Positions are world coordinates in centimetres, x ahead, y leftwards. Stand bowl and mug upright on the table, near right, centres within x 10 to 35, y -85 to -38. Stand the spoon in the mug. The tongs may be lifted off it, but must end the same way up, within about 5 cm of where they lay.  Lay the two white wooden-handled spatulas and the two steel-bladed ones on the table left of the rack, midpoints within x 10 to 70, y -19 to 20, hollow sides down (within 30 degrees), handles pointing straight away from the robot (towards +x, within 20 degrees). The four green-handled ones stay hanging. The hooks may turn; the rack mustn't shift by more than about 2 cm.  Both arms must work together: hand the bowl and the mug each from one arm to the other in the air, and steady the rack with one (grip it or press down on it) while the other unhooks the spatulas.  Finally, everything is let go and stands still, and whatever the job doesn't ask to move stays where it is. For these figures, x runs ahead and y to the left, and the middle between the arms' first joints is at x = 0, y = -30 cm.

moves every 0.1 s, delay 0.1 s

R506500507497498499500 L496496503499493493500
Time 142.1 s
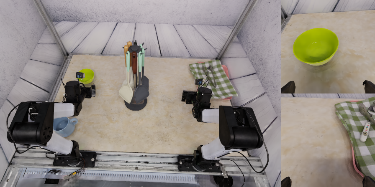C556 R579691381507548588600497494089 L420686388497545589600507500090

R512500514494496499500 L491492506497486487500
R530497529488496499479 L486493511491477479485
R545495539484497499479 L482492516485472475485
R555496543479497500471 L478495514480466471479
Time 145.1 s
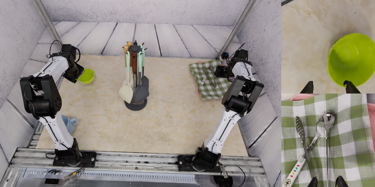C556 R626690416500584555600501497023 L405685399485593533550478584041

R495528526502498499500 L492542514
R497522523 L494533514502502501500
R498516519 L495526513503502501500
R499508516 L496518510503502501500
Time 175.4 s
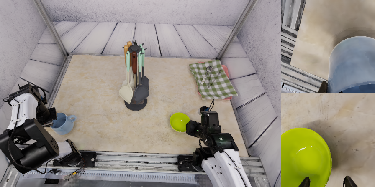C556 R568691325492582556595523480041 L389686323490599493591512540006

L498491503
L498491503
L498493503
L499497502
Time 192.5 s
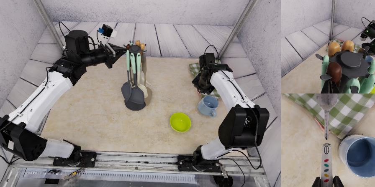C556 R583668368524592532571506429014 L484610377584519551553495415000

R474482407481510509490 L477483491507506499500
R483489422482509508490 L469481491503494502500
R491494438484508506490 L466477491500485505500
R497497459488506503490 L484471484495478509500
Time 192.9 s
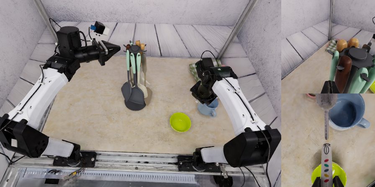C556 R574661347517596520565504424014 L477608379584519550552496415000

R499498473491504501490 L500470480491474511500
R500498481494503500490 L519478473488476513500
R500497485496502499490 L525489472486477514500
R500496487496502499490 L515505484486480513500
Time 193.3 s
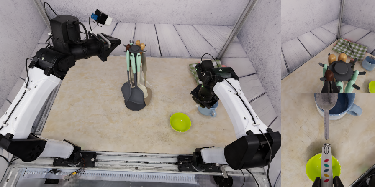C556 R573662342515598514563502422014 L482593370573527563565499424000

R501496487497501499490 L507516494487482512500
R502496489 L495521502490486509500
R502496493 L491514503494490505500
R501496497 L491506503498494502500
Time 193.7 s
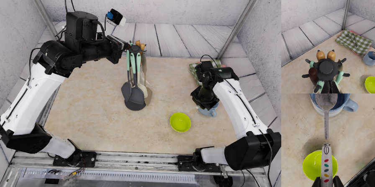C556 R573661339516598511562499422014 L488595365562541567574499433000

R501497500 L495501502500496500500
R501499501 L497498501
L498497501
L499497500
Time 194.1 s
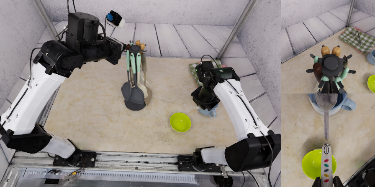C556 R573661339516598511562499421014 L486596366558543569577500436000

L500498499
L500498499
L500498499
L500496499
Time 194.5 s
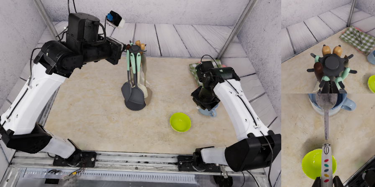C556 R573661339516598511562499421014 L486597366557544569577500436000

L500495499
L500496499
L500497500
L501499500
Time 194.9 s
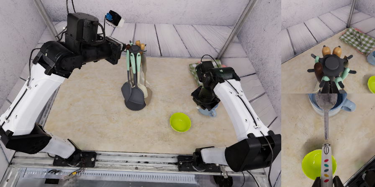C556 R573660339516598512562499421014 L486596366558542570577500436000

hold
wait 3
R500503503495497506490 L503500499499501501500
R500505507492494512490 L504499498
R510509516487495518490 L504499499
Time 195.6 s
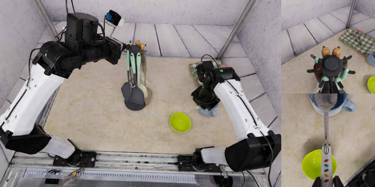C556 R574661339515598511563499422014 L486595366558542570577500436000

R517512522484497521490 L502502500
R519517523484498521490 L501506502
R516521519485498520490 L500507502
R509522513489497517490 L500507502
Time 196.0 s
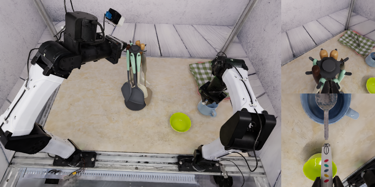C556 R583666346499600497560498420014 L487593365559540570576500435000

R505521510493497513490 L500507502
R500516505495498510490 L500506502
R497513503497498508490 L500504501
R495507501498499506490
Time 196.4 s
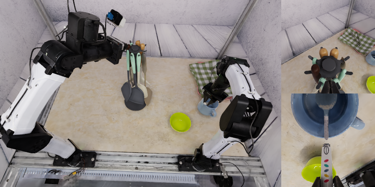C556 R587672349489599489561498421014 L487595365558543569576500435000

R494502500499499504490
R494501500499500504517
R494501499498500504517
R495501500499500504515
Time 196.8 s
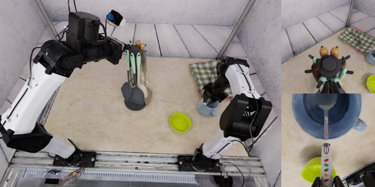C556 R587673349489599489562498421022 L487595365558543569577500436000

R495501499499500504500
R495501499499500504500
R495501499498500504500
R497493500500500501500
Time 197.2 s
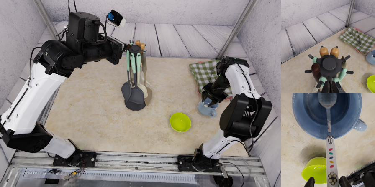C556 R586673349489599489562498421030 L487595365558543569577500436000

R500485500502499497500
R496472502509495496500
R492462504515490496500
R481462505525483500500
